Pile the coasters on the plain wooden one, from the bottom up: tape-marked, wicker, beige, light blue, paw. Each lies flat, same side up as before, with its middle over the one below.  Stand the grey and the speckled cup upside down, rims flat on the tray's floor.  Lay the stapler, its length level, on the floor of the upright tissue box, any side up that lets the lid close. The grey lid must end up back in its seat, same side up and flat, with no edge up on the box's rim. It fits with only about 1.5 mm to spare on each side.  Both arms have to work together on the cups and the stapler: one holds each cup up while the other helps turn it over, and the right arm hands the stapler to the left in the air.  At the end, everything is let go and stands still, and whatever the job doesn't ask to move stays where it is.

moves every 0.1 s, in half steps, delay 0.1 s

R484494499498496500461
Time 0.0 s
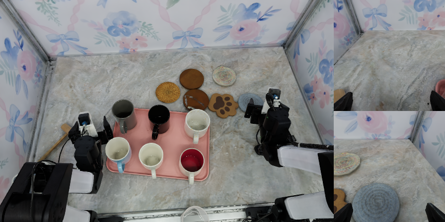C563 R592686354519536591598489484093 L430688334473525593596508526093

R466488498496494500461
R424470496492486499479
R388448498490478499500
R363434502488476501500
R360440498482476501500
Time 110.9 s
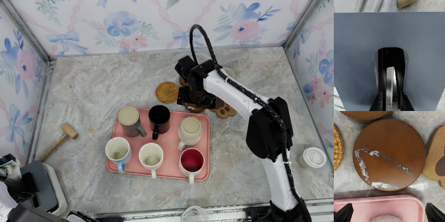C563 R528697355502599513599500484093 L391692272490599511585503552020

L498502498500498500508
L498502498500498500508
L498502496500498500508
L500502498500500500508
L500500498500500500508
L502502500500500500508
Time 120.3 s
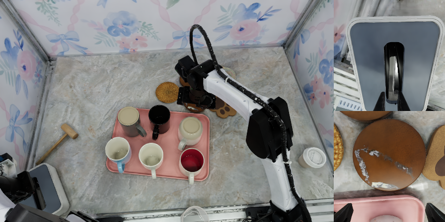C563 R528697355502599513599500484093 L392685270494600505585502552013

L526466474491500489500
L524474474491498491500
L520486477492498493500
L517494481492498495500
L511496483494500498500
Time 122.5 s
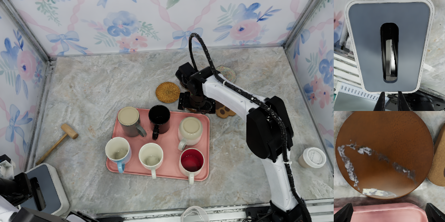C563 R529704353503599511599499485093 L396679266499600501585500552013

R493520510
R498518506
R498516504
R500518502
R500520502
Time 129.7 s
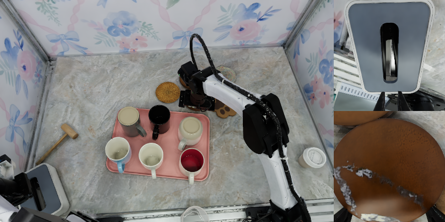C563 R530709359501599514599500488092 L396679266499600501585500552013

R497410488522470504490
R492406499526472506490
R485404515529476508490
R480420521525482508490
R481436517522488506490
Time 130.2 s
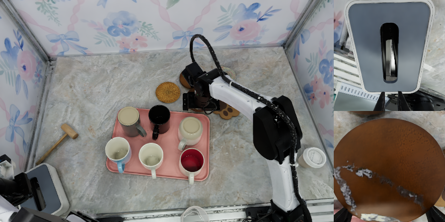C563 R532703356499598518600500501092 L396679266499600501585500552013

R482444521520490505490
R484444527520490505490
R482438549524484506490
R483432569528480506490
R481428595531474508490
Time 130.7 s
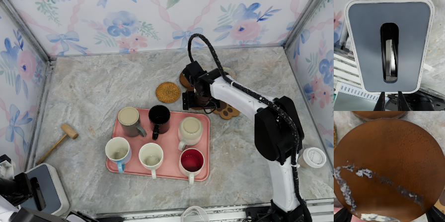C563 R531701358498598521600500508092 L396679266499600501585500552013

R484436613531474508490
R488460615528472506490
R486476611524472504490
R479486591520476503490
R472486576516480505490
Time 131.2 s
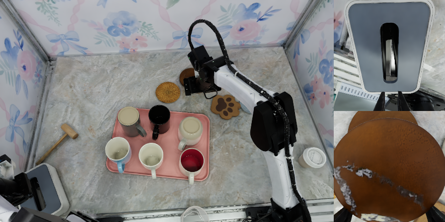C563 R533700378494595532598499521092 L396679266499600501585500552013

R470484552512484507490
R471484540508488507490
R476484526506492506490
R480482523506496506490
R483478517508496507490
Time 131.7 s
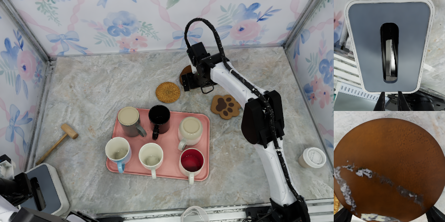C563 R531705384492595532597499526092 L396679266499600501585500552013

R483472515508496507490
R481466517510496507490
R481466517510498507490
R481464517510498507490
R481464515510498507490
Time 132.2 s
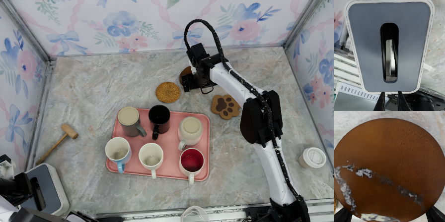C563 R531706385492595531596499526092 L396679266499600501585500552013

R483464515510498507490
R483464515510498507490
R483466513510498507490
R485472509508498505490
R490480505506498504490
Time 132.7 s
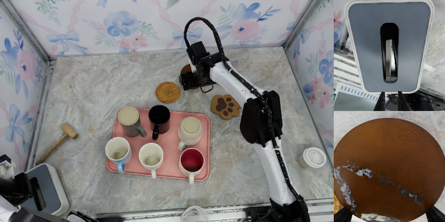C563 R530704386491594533596500526092 L396679266499600501585500552013

R494480506506500502490
R493482508506500502490
R496482506
R496484504
R498484504
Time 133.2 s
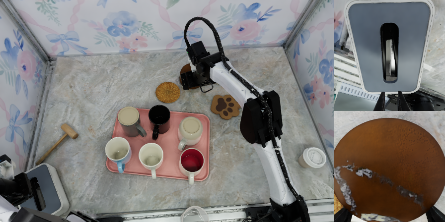C563 R530704386490594533596500526092 L396679266499600501585500552013

R498484502
R498486500
R498486500
R498490500
R500496500
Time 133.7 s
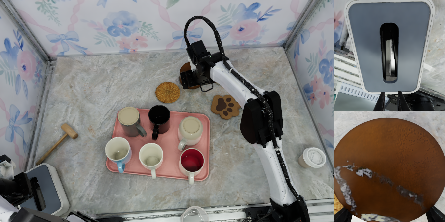C563 R529702387489593535596501527092 L396679266499600501585500552013

hold
R502504498
R502504498
R502504498
R502504498
R502504498
R502506498
R502508498
R502514500
R502518498
R502524498
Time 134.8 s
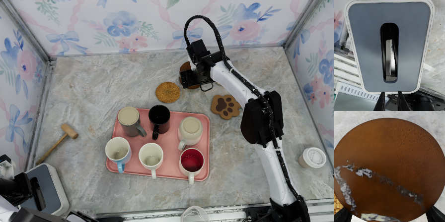C563 R529702387489593536596501527092 L396679266499600501585500552013

R502526498
R502526500
R502526500
R502526498
R504524498
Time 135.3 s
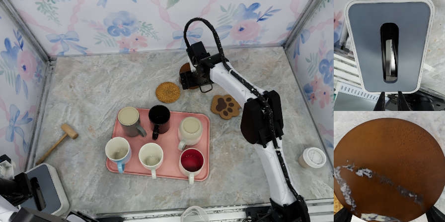C563 R529704387489593536596501527092 L396679266499600501585500552013

R502520500
R502520498
R504520498496500500514
R504520496
R504520496
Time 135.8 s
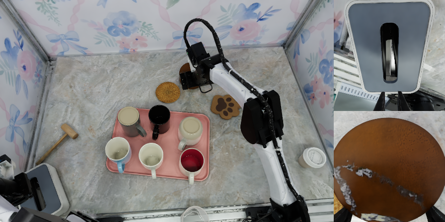C563 R529704387489592536596501527092 L396679266499600501585500552013

R504520496
R504520494
R504520494
R502520494
R502520494
R502518494
R502518494
R502518494
R502518494
R502516494
R502512496
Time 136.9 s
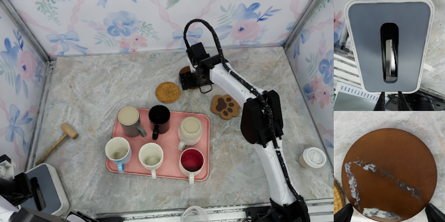C563 R529706387489593535596501527092 L396679266499600501585500552013

R502506498
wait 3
R500498496
R503496492
R503492484
R503480482
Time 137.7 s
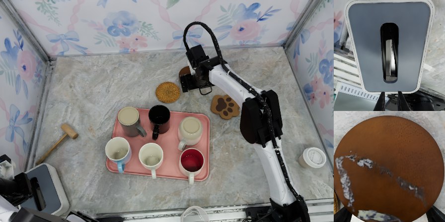C563 R530709385490594532596501527092 L396679266499600501585500552013

R504460478506500502500
R510450471
R508436467
R504422470506500500500
R499418480510500503500
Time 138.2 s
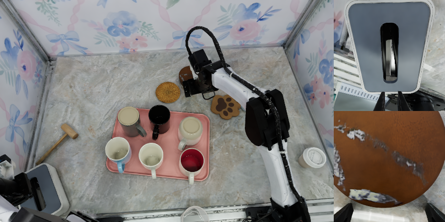C563 R532709380491595530596501527092 L396679266499600501585500552013

R495416488512500505500
R486426493512496505500
R478436494510490505500
R455442487508476503500
R435438479506462502500
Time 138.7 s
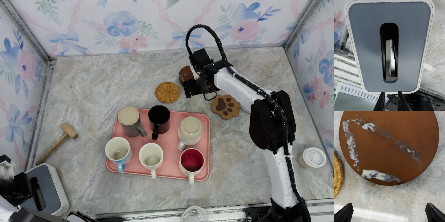C563 R531704376490595530596501529092 L396679266499600501585500552013

R418432476506450504500
R407428479508444505500
R412444475506444504500
R418464472500446502500
R436492471496454500500
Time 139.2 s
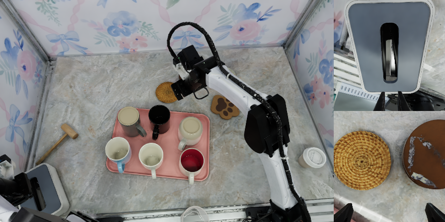C563 R517695372480594528583501556092 L396679266499600501585500552013

R450506476496462498500
R473510482496476498500
R483504491500486500500
R488494499502492502500
R488488501504496504500
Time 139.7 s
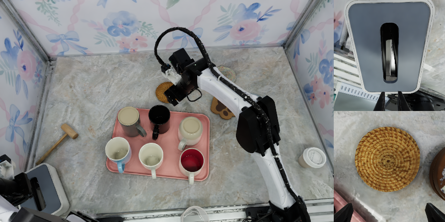C563 R510699368477595521571501570092 L396679266499600501585500552013

R488488501504496504500
R490488501504498504500
R490488501
R490488501
R490484503
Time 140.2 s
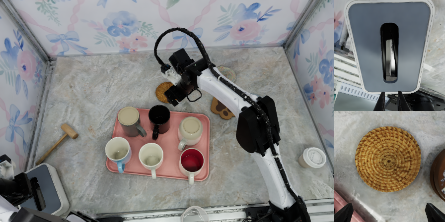C563 R510699368477595521570501571092 L396679266499600501585500552013

R492486501
R494486502
R496488502
R498488502
R500488502
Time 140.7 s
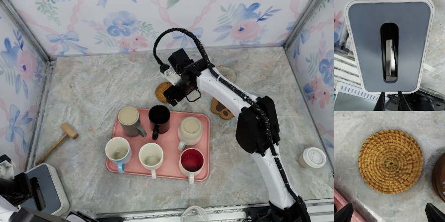C563 R509698368476595521570502571093 L396679266499600501585500552013

R500488502
R500490502
R500490502
R500490502
R500490502
R500490502
R500490502
R500490502
R500492502
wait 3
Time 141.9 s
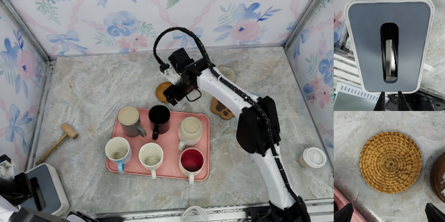C563 R509697368475594522570501571093 L396679266499600501585500552013

R500504502
R500508504
R497522508
R495534512500498500500
R495546514
R495558514
R495568510
R500580506494498498500
R502586500490498495500
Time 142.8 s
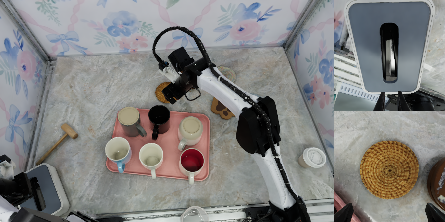C563 R507696371473593526569500572093 L396679266499600501585500552013

R506590494488500493500
R509588491488500493500
R509582493490500493500
R509582493490500493500
R507580492490500493500
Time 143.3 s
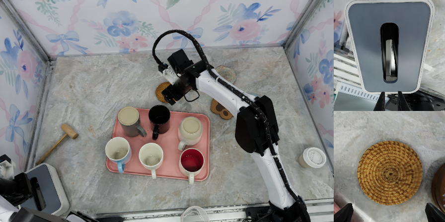C563 R507700371472593525569501572093 L396679266499600501585500552013

R509582493490500493500
R511584491488500493500
R511582491488500493500
R509578489488500493500
R509576489488500493500
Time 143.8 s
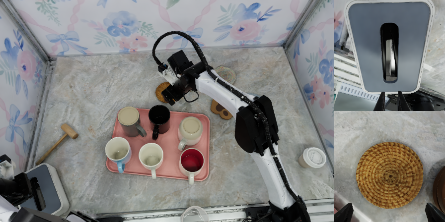C563 R506701372472592526569501573093 L396679266499600501585500552013

R511574489489500491500
R511574489489500491500
R511566489488500493500
R509544491492500495500
R504512498
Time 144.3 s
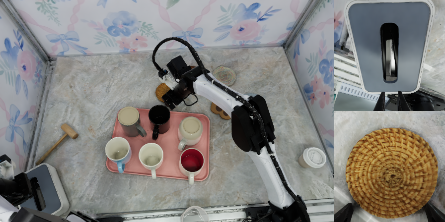C563 R507709370474594522569502573093 L396679266499600501585500552013

R500500500
hold
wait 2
R502500500
hold
R504498502
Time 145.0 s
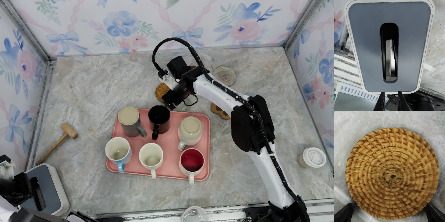C563 R507709370474594522569502573093 L396679266499600501585500552013

R504498504
R504496506
R503496508
R503496508
R504498506
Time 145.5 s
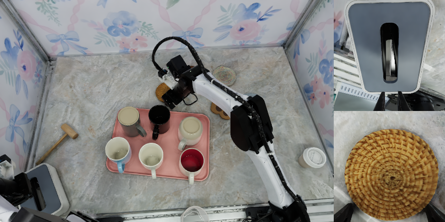C563 R507709371475594521569502573093 L396679266499600501585500552013

R504496506
R504496504
R504496504
R504496504
R504496504
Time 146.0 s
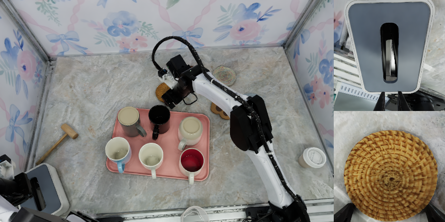C563 R507709371475594521569502573093 L396679266499600501585500552013

R502496504
R502496502
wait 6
R498498500
R496498502
R494498504
R492496505
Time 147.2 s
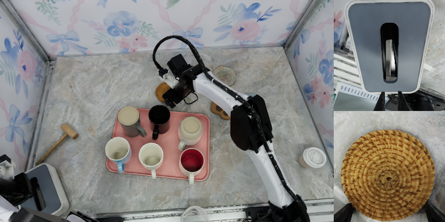C563 R507709372475594521569502572093 L396679266499600501585500552013

R487498509
R485502509
R487506507
R492508501
R498508498
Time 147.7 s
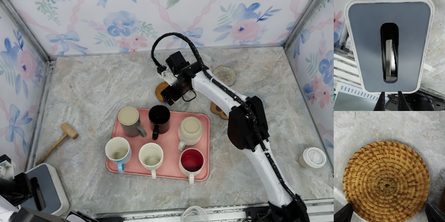C563 R505708374474594522569502572093 L396679266499600501585500552013

R500508496
R500508496
R498508496
R498508498
R498508500
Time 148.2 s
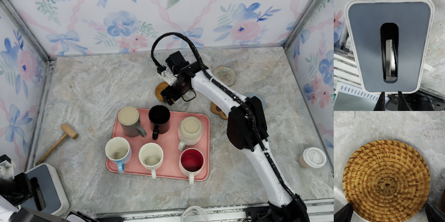C563 R506708374474594522569502572093 L396679266499600501585500552013

R498506500
R498506498
R500506496
R500508496
R500506496
R500506496
R500506496
R500506496
R502506498
R502506498
R502506498
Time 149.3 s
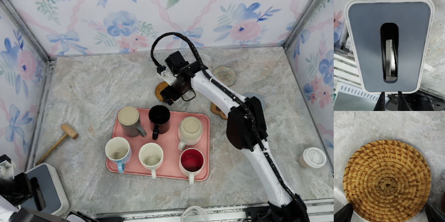C563 R505708374474594522569502572093 L396679266499600501585500552013

R502506498
R502506498
R502506498500500498495
R502506498500500496495
R502504498500500496495
R504504498500500496495
R504504498500500498495
R504506498498500498495
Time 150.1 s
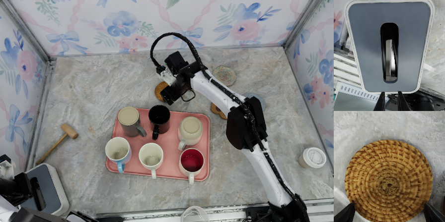C563 R505708374474594522569502572086 L396679266499600501585500552013

R506506498498500498495
R506506498
R506506498
R506508498
R506508498
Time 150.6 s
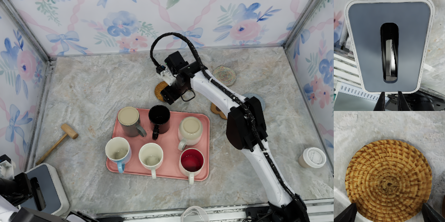C563 R505708374474594522569502572083 L396679266499600501585500552013

R506508498
R506506498
R506508498
R506506498
R506506498
R506508498
R506508498
R506508498
R506508498
R506504498 L509496513502500500540
R508502497 L518494527502502500540
R510494495 L544488561504508500540
R513486493 L567480591506510500540
R517472487498500496510 L586474613508510501532
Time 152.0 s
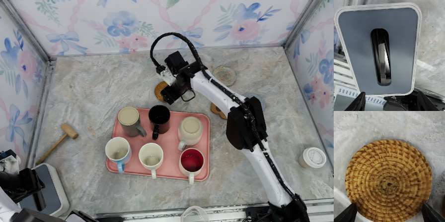C563 R505708374474594522569502572083 L399679272499600501588500547071

R523460484498502496510 L590466619512506503512
R528444478498500496507 L591464623514502503500
R530422476 L591468623514500501500
R525414484 L591474623512498499500
R519410493508500505500 L591474625512498499500
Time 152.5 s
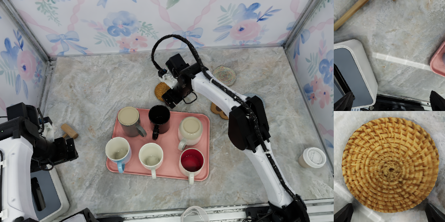C563 R509709369479596517569503572092 L421675297498600505595500531093

R525410512512506507500 L593474627516500499500
R538416523512510507500 L597476627516504501500
R577418540510516507500 L601480626518506501500
R616416559512522507500 L601484626516508501500
R649414569512524507500 L601488624518510501500
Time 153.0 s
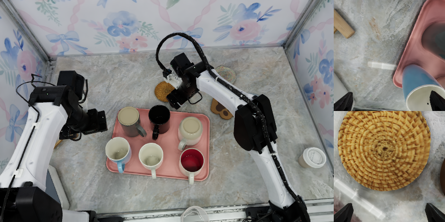C563 R518706369482597516573503568092 L442672321499599511598498520093

R657410574514522507500 L603492622518512501500
R651410573515518509500 L608500618518514503500
R643414567514514507500 L612506617518514503500
R638420558510512507500 L614516611518516503500
R636422554510512507500 L616524607520518501500
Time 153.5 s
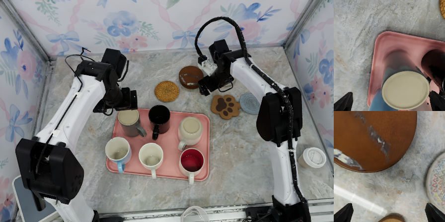C563 R549703380486597519584502555092 L462674341500599517600499508093

R611430550510512507500 L617536601520518501500
R589456539508510505500 L617542599520520501500
R547478519504504504500 L616554593520520501500
R516496507 L612562586520520501500
R498492504502496504500 L593562569518516501500
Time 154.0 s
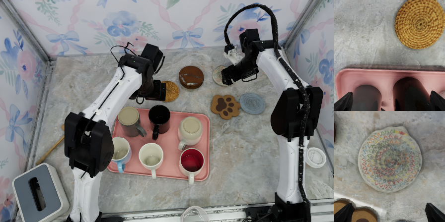C563 R570698388488597523589501545092 L485685357502597523600500494093

R496484506504496504500 L576558558518514499500
R496482506504496506500 L547536542516510499500
R496482506504496506500 L528516534516506499500
R496482506504496506500 L516500527514504499500
R496482506504496504500 L512498521510502499500
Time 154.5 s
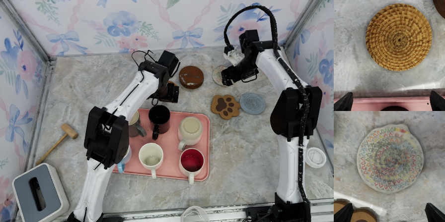C563 R570699388488597522589501545092 L495696364503596527599501487093

R498482506504498504500 L511500515508504499500
R498482506 L511500513506504500500
R500482506 L509500513506502500500
R500484506 L509500511506502500500
R500488504 L509500511506502500500
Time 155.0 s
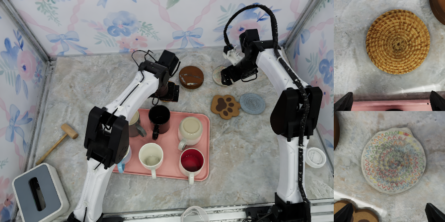C563 R569698388485596522588502547092 L495696365503596529599501487093

R500494502 L509498509
L508500505
L504500502
hold
L500496502
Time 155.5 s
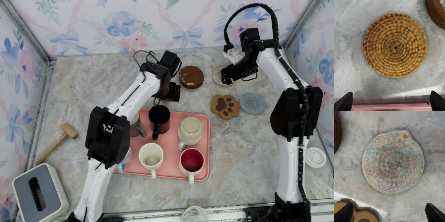C563 R569697389485596523588502547092 L496696366503595531599501486093

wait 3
L502502502
L502506504
L506520506498502500500
L509532511496504500500
L511540511496506500500
L509542509496506500500
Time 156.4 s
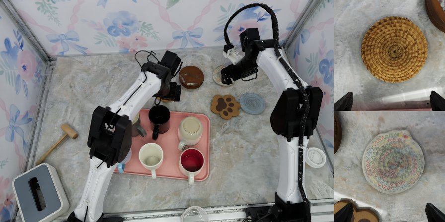C563 R569697389485596523588502547092 L497699367503595531599501485093

L508536503
L508528503
L508520503
L504520498
L502522494
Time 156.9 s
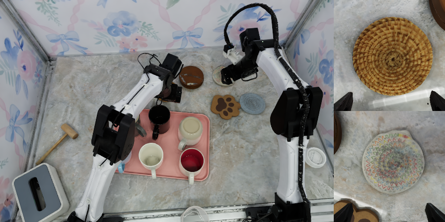C563 R569697389485596523588502547092 L498703369504595531599502484093

L501524490
L499526488494502500500
L499530486492502499500
L499534486492500499500
L499534486492500499500
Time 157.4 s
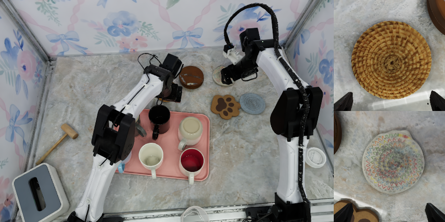C563 R569697389485596523588502547092 L498704370504595532599502484093

L499534486492500499500
L497532484494500500500
L497530486494500500500
L497526486494500500500
L501514490
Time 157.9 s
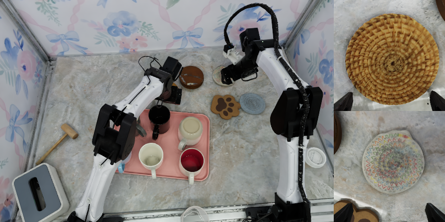C563 R569697389485596523588502547092 L498708369503595531599502483093

L501514490
L499514488494500498500
L499514488494500498500
L499512488
L499510490
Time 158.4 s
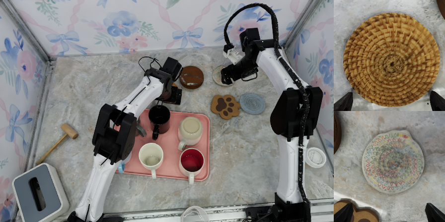C563 R569697389485596523588502547092 L499708369504595531599501483093

L497508490
L497508490
L497508490
L495506492
L496504494
L496502494
L496500498
L496498500
L498496500
